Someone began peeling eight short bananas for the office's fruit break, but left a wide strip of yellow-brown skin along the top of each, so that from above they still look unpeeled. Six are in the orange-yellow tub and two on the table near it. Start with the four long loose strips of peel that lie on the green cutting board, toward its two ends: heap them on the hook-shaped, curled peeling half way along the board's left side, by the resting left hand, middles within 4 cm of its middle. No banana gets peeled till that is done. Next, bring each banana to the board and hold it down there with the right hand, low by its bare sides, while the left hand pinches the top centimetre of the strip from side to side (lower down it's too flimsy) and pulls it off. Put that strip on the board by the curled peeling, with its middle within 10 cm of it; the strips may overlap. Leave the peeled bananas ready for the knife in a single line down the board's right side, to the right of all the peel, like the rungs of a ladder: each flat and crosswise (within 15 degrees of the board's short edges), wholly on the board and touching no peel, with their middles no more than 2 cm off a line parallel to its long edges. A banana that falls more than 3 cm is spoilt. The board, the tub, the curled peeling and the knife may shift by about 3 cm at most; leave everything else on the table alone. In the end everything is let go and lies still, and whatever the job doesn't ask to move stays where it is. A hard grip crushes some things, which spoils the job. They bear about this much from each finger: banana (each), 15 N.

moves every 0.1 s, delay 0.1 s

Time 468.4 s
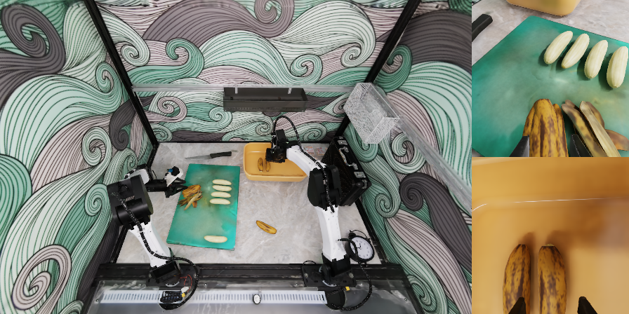C549 R551706425485585550598518499040 L442701378578551535541501409030

R501506500
R501505500
R500504500
R500502500
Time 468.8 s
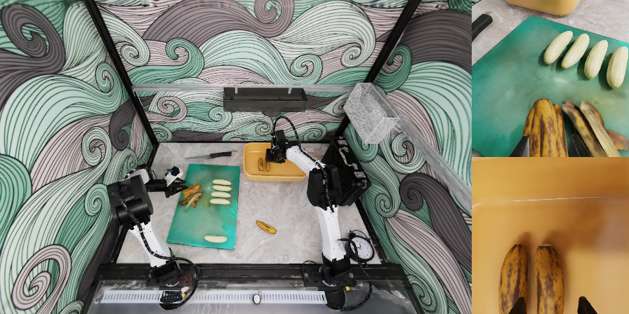C549 R551707425485586549598517499040 L442701378578551535541501409030

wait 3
R499502500
R498505499
R497506499500499501500
R497509498
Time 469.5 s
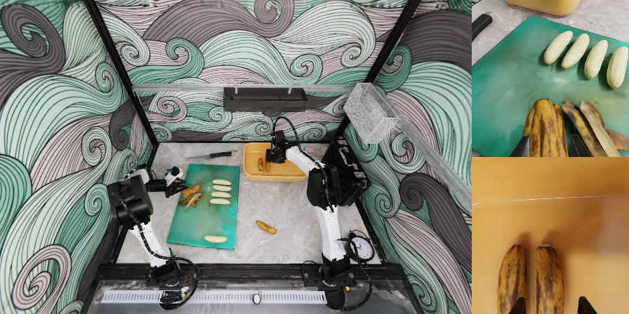C549 R551708425486586549598517499040 L442701378578551535541501409030

R496509499
R495508499
R495509499
R494509498
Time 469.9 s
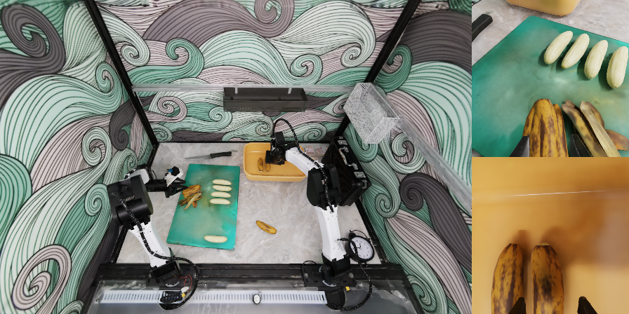C549 R551711425485586549598517499040 L442701378578551535541501409030

R495509499
R495509499
R496509499
R497509498
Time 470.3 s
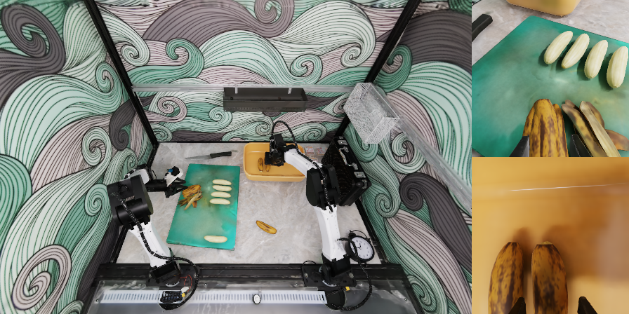C549 R550713424485586549598518499040 L442701378578551535541501409030

R496509498
R496509499
R496509499
R496509499
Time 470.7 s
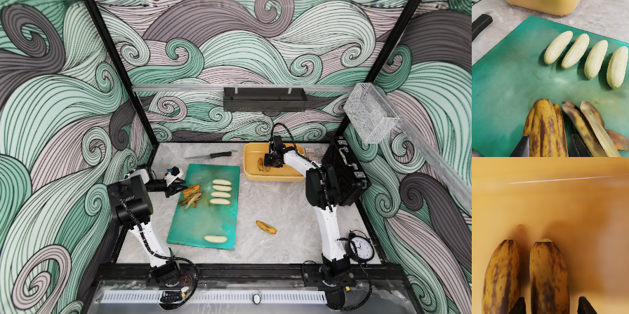C549 R549716424485586549598518499040 L442701378578551535541501409030

R497509498
R497508499
R497506499
R498503500
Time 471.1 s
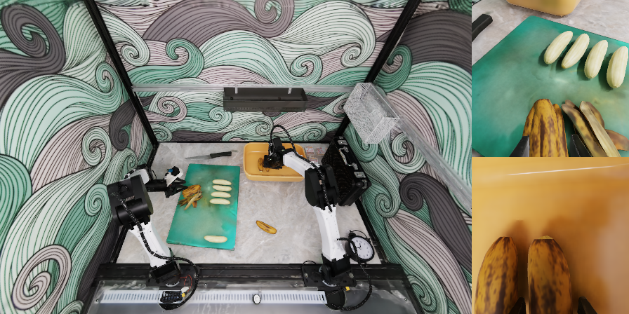C549 R549718424485586549598518499040 L442701378578551535541501409030

R498502499
R499501499
R499502499
hold
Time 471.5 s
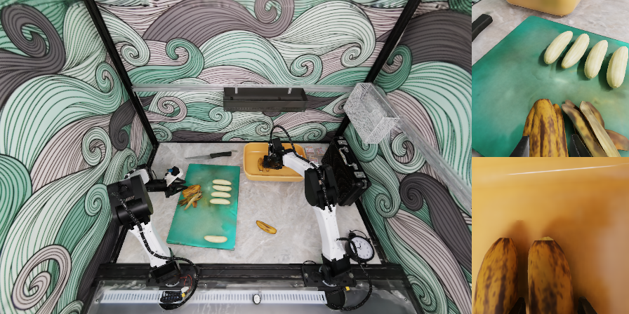C549 R549718424485586549598518499040 L442701378578551535541501409030

hold
hold
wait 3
R500500500500500500495
R500500500500500500495
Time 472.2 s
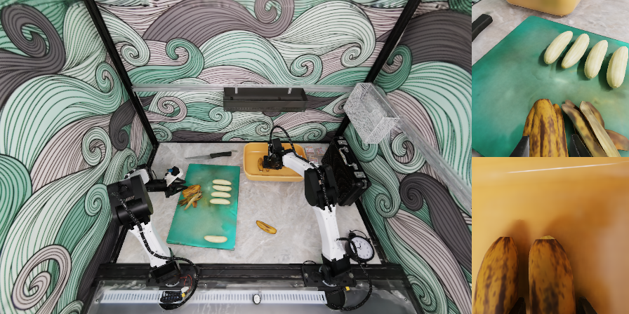C549 R548719424484586549598518500038 L442701378578551535541501409030

R500500500500500500495
R500500500500500500495
R500500500500500500495
R500500500500500500495
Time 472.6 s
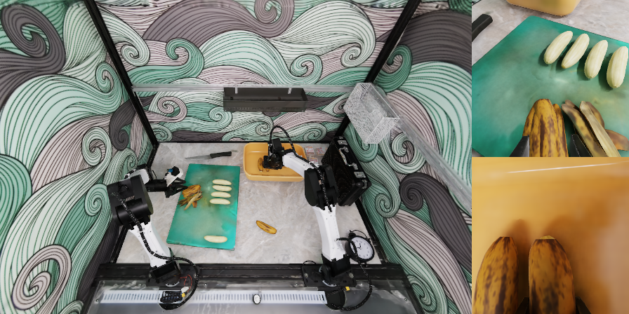C549 R548719424484586549598518500031 L442701378578551535541501409030

R500500500500500500495
R500500500500500500495
hold
hold
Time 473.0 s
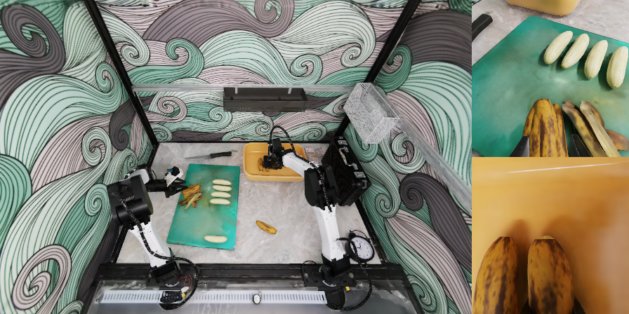C549 R548719424485586549598518500026 L442701378578551535541501409030

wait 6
R501491501
R503481502
R505468504
R507456507
R509445510
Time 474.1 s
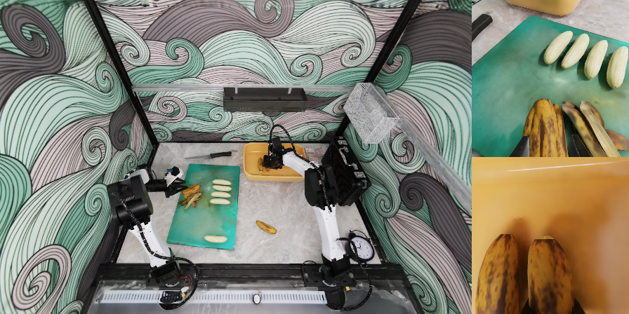C549 R548715424485586548598518499026 L442701378578551535541501409030

R510442509
R513444505
R512460501
R505467491498495499500
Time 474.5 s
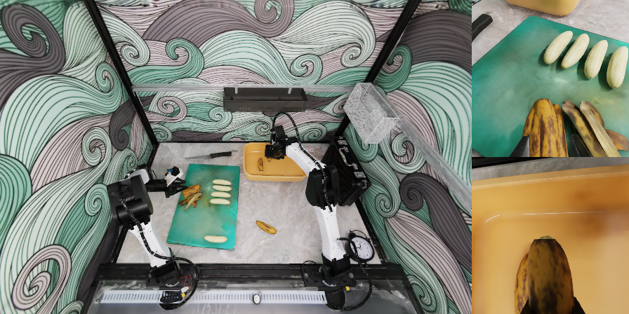C549 R550697429484584553598519499026 L442701378578551535541501409030

R498472483496492498500
R488475473496486499500
R478471469500481500500
R476474469501481501500
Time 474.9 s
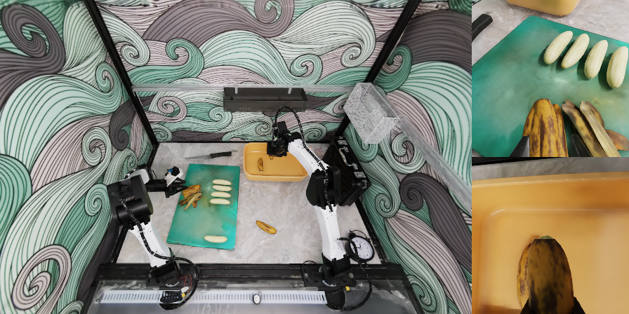C549 R549696424483587546599516505026 L442701378578551535541501409030

R471471466503480502500
R468465469506479503500
R471466471507480504500
R468466471507479504500
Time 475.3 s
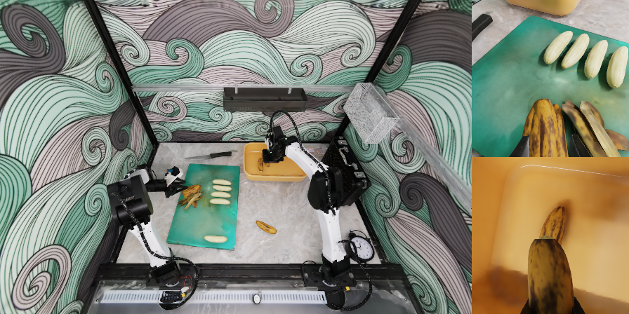C549 R541697412476589538596516523026 L442701378578551535541501409030

R467468471507479505500
R469469472507480504500
R468470470507479505500
R467470470507479505500
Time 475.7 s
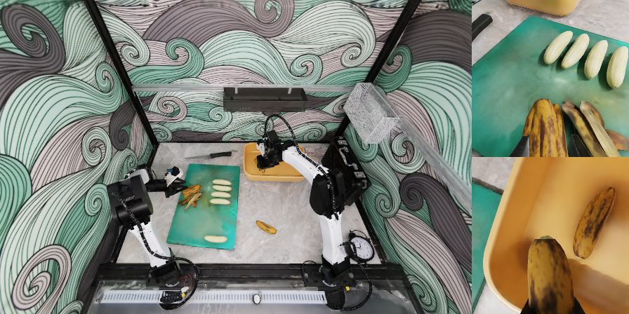C549 R532696402469589533590517540026 L442701378578551535541501409030

R469470471506480505500
R468470470506479505500
R467471468506479505500
R470472468505480505500
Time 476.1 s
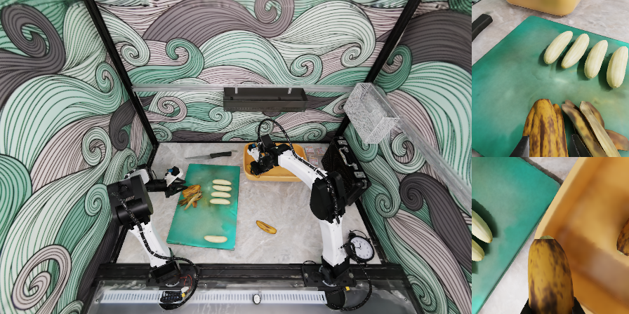C549 R523695392462589527581518556026 L442701378578551535541501409030

R469472467505479505500
R469472466505479506500
R472474466504480505500
R471474464503479505500
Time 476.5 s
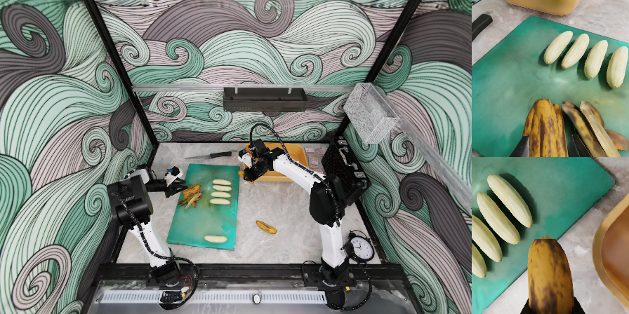C549 R514695382457588520569518570026 L442701378578551535541501409030

R469474464503479505500
R472474464503480505500
R472474463502479505500
R472474462502479505500
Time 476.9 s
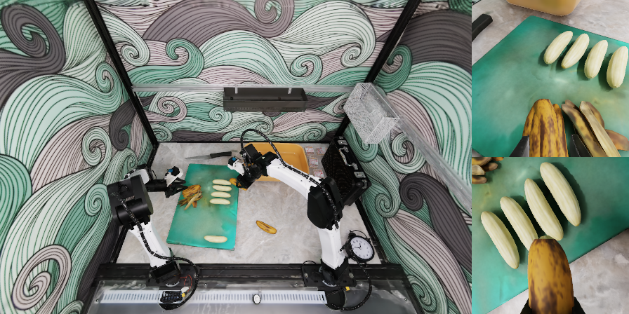C549 R504695372454588511555518582026 L442701378578551535541501409030

R474474465502480505500
R471473464502480506500
R469473464502479506500
R471475466501480506500
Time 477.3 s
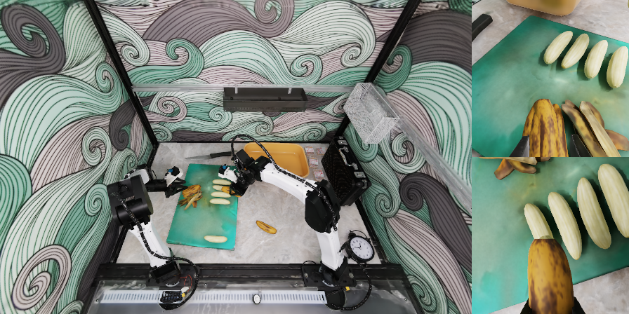C549 R496693361452588503539518590026 L442701378578551535541501409030

R470479465500479505500
R471486464499479503500
R474491465498480502500
R475497462498478501500
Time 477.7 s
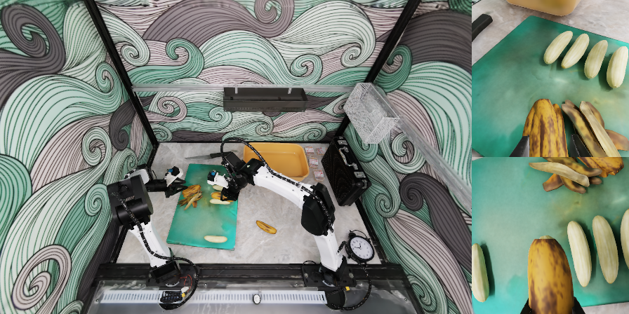C549 R486691352450586495520517596025 L442701378578551535541501409030

R475500462498476502500
R482498471498481502500
R488509477498487503500
R493518483498492503500
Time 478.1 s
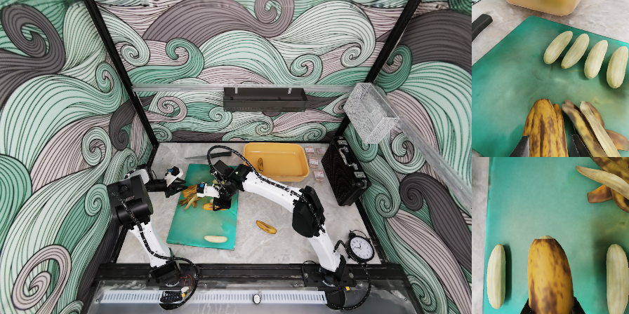C549 R480694343452587486503518598025 L442701378578551535541501409030

R494523487498495503500
R494526490499496504500
R492527495500496506500
R494525498500497505500
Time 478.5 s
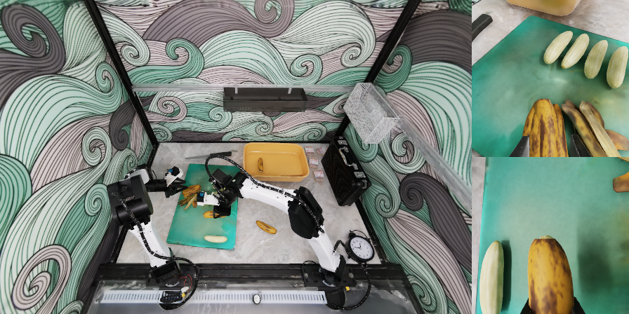C549 R480706339455588483501519598025 L442701378578551535541501409030

R494517500500497505500
R493510500500497506500
R495506499500497505500
R497506498499497505500
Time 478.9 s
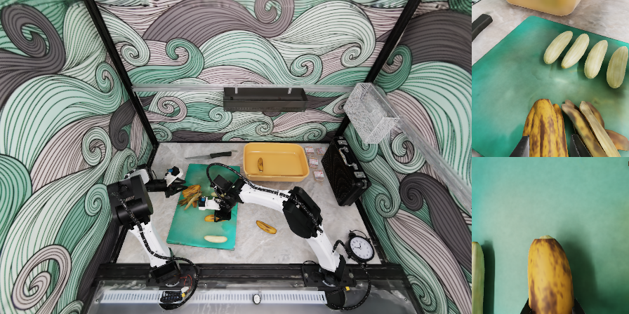C549 R480713339454587484501518598025 L442701378578551535541501409030

R498506498499498504500
R499507497498498504500
R498503497498498503500
R497499498498498503500
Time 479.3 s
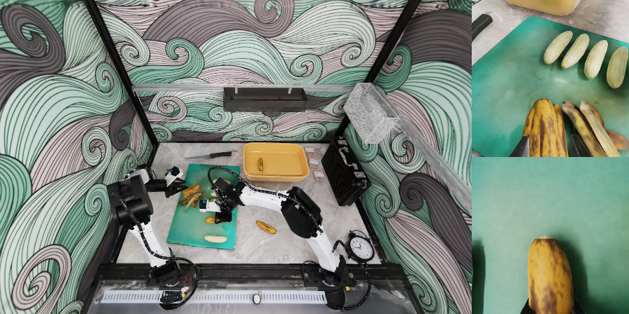C549 R481717339453587484500518598025 L442701378578551535541501409030

R497496498498498503500
R498496498498498503500
R498496498498498502500
R499497498498498502500
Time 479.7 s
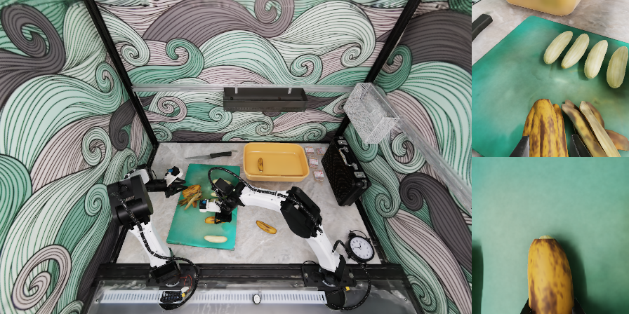C549 R480717339452586484500518598025 L442701378578551535541501409030

R499497498
R500497499
R500498499500499500517 L504496494
R500498500500500500517 L507492488500502499500
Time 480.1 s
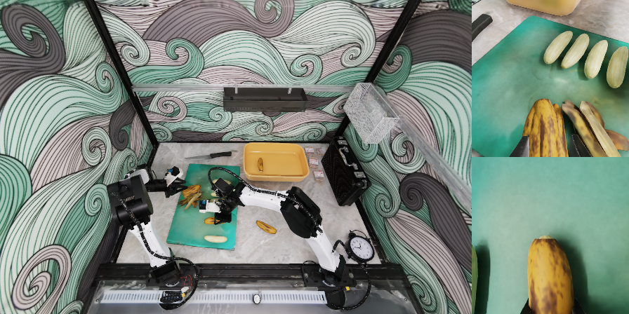C549 R480716338451585482497520598032 L442701378578551535541501409030

R500492501500500500510 L514487478500504499500
R501486503 L518480471502506500500
R500484503 L518481471502506500500
R500482504503501504500 L521487468502507499500
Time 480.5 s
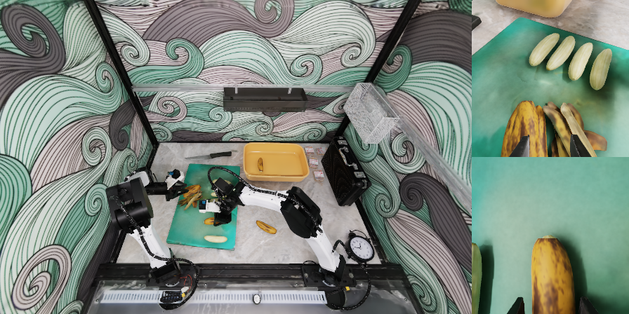C549 R479715338451585481497520598042 L446698370580551532538500407030

R501480505505503509500 L522494465501507499500
R502480505506503511500 L522498465501507498500
R502476506509504515500 L522497464502507498500
R498473508511505519500 L522496464503508499500
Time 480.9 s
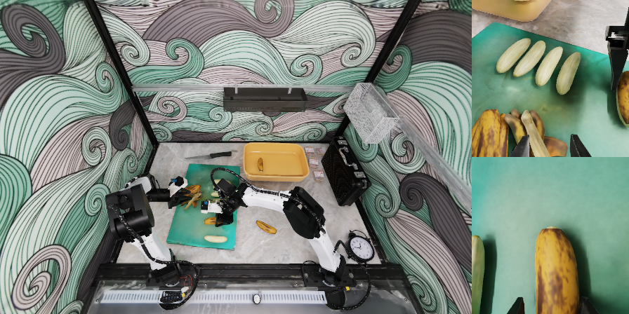C549 R482715337447583483497518598042 L452698360582550527532499405030

R499475507511505519500 L521496467502507498500
R500479507512505521500 L522499468502507498500
R500481508513506524500 L521502469502507498500
R499481508511505520500 L516502477502506498500
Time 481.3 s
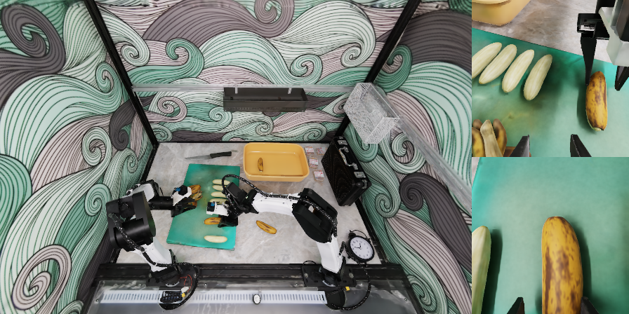C549 R486716336436576491498510599042 L458699349584550522526498404030

R493481510509504517500 L514503484503505499500
R488481512508503514500 L513505488504504499500
R492482510507503511500 L511504490503503499500
R496488507505503508500 L510505493504503499500
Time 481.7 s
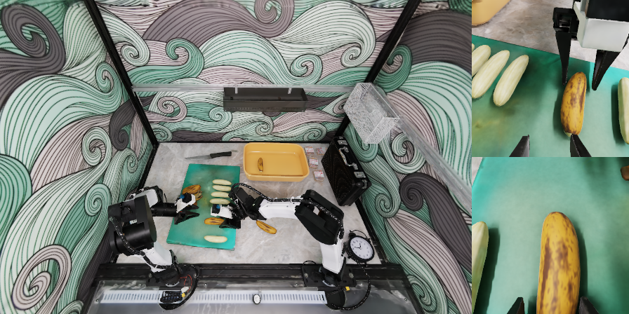C549 R485716337429570495498505600042 L463702342585549518522497402030

R496491507503503506500 L508505497504503499500
R497492507503503505500 L509506496504503499500
R497493506502503504500 L508505497503502499500
R499497505502503503500 L507504499503502499500
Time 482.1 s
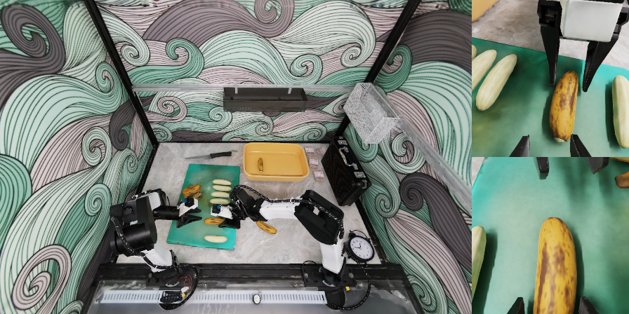C549 R484715337426567497498503600042 L465704340586549516519499402030

R500500504501503502500 L506503499503501498500
R501503504501503502500 L506503499502501498500
R501504504500503502500 L507504498
R501506504500503501500 L507504499501501498500
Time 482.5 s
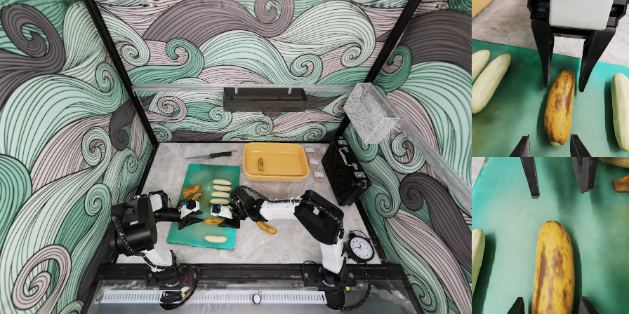C549 R484715337425566498498502600042 L466706339586549516518500402030

R501505504500503501500 L505502500
R501504503 L503500502
R501502503 L502499502
R501502503 L502499501
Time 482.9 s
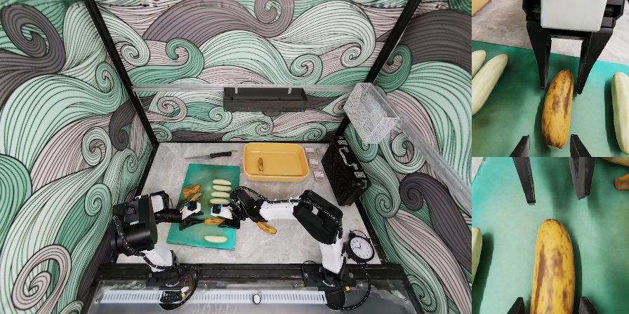C549 R484716338425566498498502600042 L467707339586549516517502401030

R502502503 L502499500
R502502503 L502499500
R502502503 L502499500
R501500503
